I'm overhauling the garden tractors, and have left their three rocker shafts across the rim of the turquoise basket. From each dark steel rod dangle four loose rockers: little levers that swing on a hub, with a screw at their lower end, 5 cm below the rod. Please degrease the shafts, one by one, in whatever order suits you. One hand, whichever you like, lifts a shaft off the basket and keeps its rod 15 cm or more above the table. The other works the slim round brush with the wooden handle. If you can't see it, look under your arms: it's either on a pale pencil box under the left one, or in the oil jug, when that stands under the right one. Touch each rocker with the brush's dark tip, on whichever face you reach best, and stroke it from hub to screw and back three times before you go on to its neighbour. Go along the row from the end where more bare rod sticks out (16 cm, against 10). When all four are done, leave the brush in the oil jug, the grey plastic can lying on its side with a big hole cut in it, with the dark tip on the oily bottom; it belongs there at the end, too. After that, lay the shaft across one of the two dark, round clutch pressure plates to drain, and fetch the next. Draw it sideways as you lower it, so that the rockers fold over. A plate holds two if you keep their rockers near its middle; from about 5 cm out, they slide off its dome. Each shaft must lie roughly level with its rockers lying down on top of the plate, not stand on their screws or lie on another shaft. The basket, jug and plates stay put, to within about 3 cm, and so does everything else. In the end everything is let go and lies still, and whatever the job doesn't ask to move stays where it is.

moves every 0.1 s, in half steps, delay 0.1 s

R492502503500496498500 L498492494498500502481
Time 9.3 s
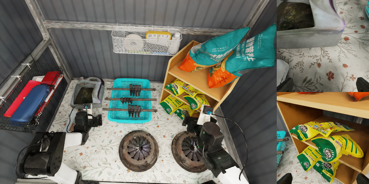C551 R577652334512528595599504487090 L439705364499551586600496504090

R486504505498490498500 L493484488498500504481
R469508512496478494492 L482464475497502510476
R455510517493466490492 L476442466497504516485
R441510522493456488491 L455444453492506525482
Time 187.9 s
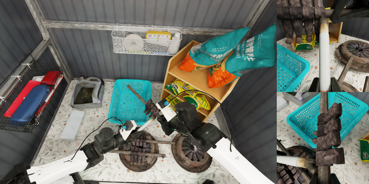C551 R533652324452567557577500564016 L516665317585516551552497415014

L499556516487494515490
L497540512491494511490
L495522510494494506490
L491490509502494500490
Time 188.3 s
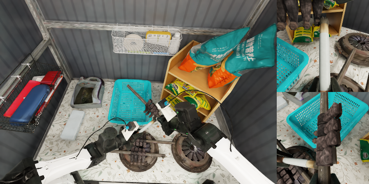C551 R533652324452567557577500564016 L517672318584522550552495415014

L488470507506494496490
L484454503509494491490
L482442501511494487490
L484456503507494491490
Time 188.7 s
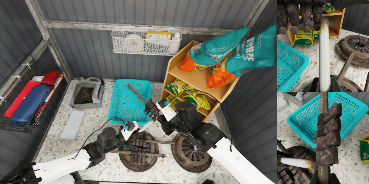C551 R533651324452566558577500564016 L516667318584517551552496415014

L488480507504494496490
L486506505498494502490
L484518501496494504490
L480524499496494506490
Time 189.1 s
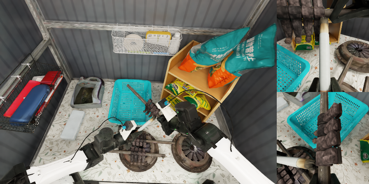C551 R533651324452566557577500564016 L516665317585515551552497415014

L480524499496494504490
L482514503498494504490
L482496503500494500490
L484478503504494496490
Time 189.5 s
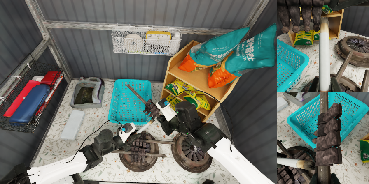C551 R533651324452566557577500564016 L514668316584517551552496415014

L484480503504494496490
L486492505502494498490
L488502507498494502490
L490502507498494502490
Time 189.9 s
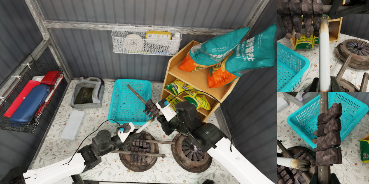C551 R533651324452566557577500564016 L514666315585514551552497415014

L491500509500494502490
L491500509500494502490
L491500509500494502490
L492502507
L494502504
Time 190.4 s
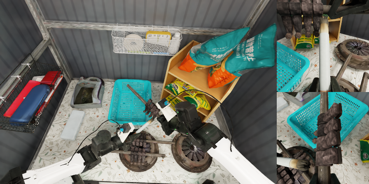C551 R533651324452566557577500564016 L513665315585514551552497415014

L496504504
L496502504
hold
hold
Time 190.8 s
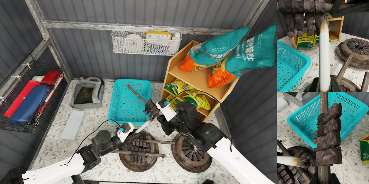C551 R533651324452566557577500564016 L513666316584515553554497416014

hold
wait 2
L487500493496496500490
L475500484492492503490
L447502485486486507490
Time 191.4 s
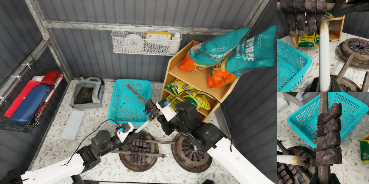C551 R533651324452566557577500564016 L511665316583515554555498417014

L425514493479480513490
L432528499475482516490
R506504496 L429540515471480518490
R512506493 L432538527469482518490
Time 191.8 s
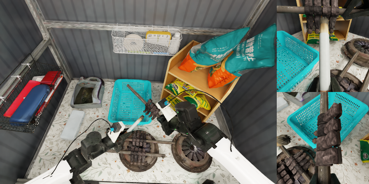C551 R533651324452566557577500564016 L500664316576521562564496423014

R517508489 L424524535471482516490
R517508489 L451506519479492509490
R531514478 L457504515480496507490
R546516471 L453506517481496509490
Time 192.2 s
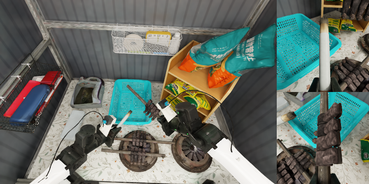C551 R534651323451566557576501565016 L488667324565534568574492433014

R560522464500502500490 L438506528479492509490
R548516469 L455502521482494507490
R548520465 L459504517482498507490
R548526463 L455508519481498509490
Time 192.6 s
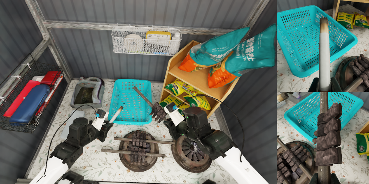C551 R542652320452565559578501562016 L477669330557542571580490441014

R557534456496496496490 L440504530479492509490
R547532461496496496490 L457500523484496507490
R544532461496496496490 L464504524482496507490
R541536457494494498490 L462510531480494507490
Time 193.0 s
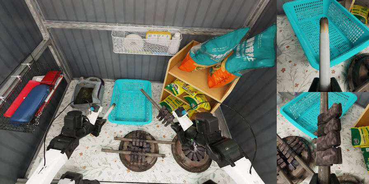C551 R551654316454564561580500560016 L467670336548551571586490449014

R545540455494494498490 L451508543479488509490
R543542455492496499490 L447510552479484509490
R533542456492496499490 L450512557477482512490
R521542458490494501490 L454516555477482514490
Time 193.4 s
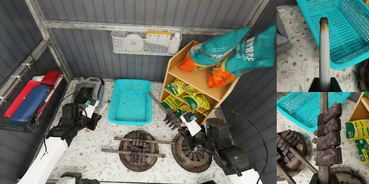C551 R559657311457564564582499557016 L457672345538562569591490459014

R515542459490494501490 L452518559475478516490
R515544461490496503490 L448520560475476516490
R514542463490496503490 L448520558477476514490
R514544465488496503490 L444522558475474514490
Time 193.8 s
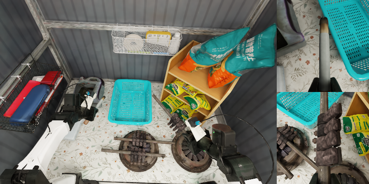C551 R564659308459564565584499554016 L449675356526571565595494470014

R514542465488496503490 L444524558473472514490
R510542465488496503490 L448522556473472514490
R510544463488496503490 L445526554473472514490
R509546461486496505490 L443530552471470514490
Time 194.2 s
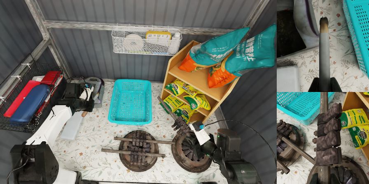C551 R568662305462564567586498551016 L441678367512579559598499482014

R508546463486496505490 L443530550471470514490
R507548461486496507490 L443534550471470514490
R505548460486494507490 L443536546469470514490
R503546462487494509490 L447536540471472512490
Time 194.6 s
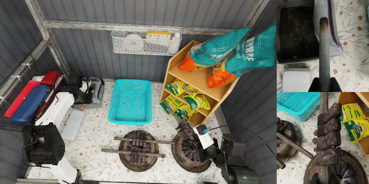C551 R573665302466565569589498546016 L432681378499586552600505495014

R501546460485494509490 L450556529473474510490
R499548458487492511490 L455574519474478508490
R493546460485490511490 L465576510478482505490
R491548460485490513490 L475576510484488505490
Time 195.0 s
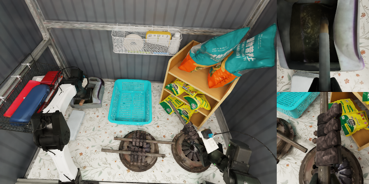C551 R578667299473565571592495540016 L425689384490590543599510504014

R485544461485488515490 L483566509490492503490
R479542459487486519490 L487558511494494500490
R476540464487486519490 L491558509494496500490
R472538464487484521490 L492562507492496501490
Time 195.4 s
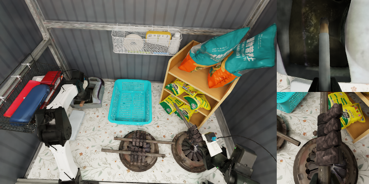C551 R583670297478567571593493535016 L422694386488590541599511506014

R466536464487482523490 L496558504492496501490
R462534464488482527490 L498552504494498500490
R462534468488484529490 L498548504494498498490
R456534469488484531490 L498546502492498499490
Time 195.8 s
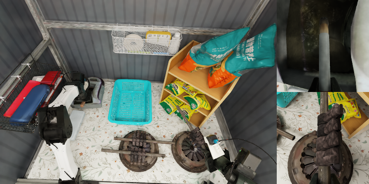C551 R586671295481568571593489535016 L422698388487590541599511506014

R454532471490484535490 L498548504492498499490
R452532471490486537490 L500548504492498499490
R446528474491486539490 L500538504494498498490
R440524478493484539490 L500530502
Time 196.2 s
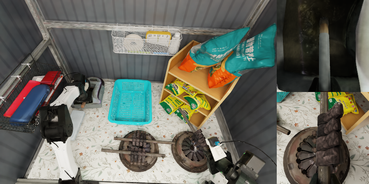C551 R589673293485570570593487534016 L421702389487591540599511506014

R435520480493482541490 L502526500
R435518482493484543490 L502524498
R435518482493486543490 L502526498494498498490
R437518482493486545490 L502526496494498498490
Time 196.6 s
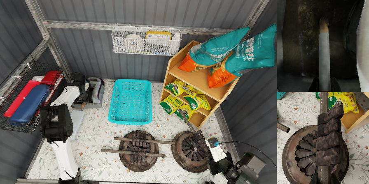C551 R588674293483570570592487536016 L421702389487590541599511506014

R441514482493488541490 L502524496494498498490
R447506485496490536490 L502514498
R455496489500492528490 L502504498
R461492493501494522490 L500500500
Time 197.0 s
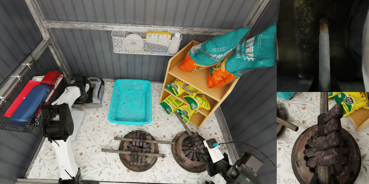C551 R585677291474570566592498539016 L421705389487591539599511507014

R472490496503494518490
R480492497503496512490
R486494499503498508490
R492496499
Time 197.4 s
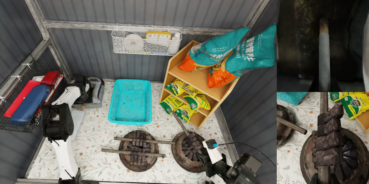C551 R582676291468568566591504541016 L421705389487591539599511507014

hold
hold
hold
hold
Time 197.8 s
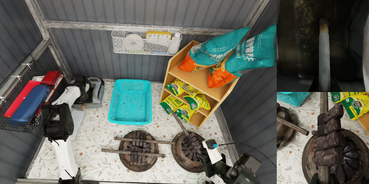C551 R581676290467567566591504541016 L421705389487592538599511507014

hold
L500500498500500500522
L502500498500500500522
L502500498500500500518
hold
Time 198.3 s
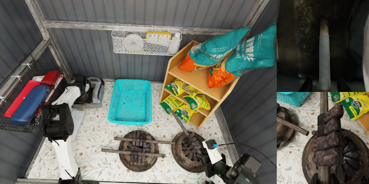C551 R581675290467567566591504540016 L421705389487592538599511507035

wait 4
L502486496
L503474492
R500516500 L507454485
R498528500 L509436485500500500500
R496538500 L509424481
